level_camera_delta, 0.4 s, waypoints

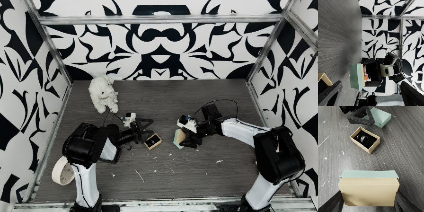R 123 806 422, -74 67 4, 21 17 96, 75. L -31 766 454, 91 2 42, 1 -100 2, 90. Camera 876, 1 80 60, 100 -1 0

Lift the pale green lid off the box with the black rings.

R471467490518490546498 L504499491500507500501
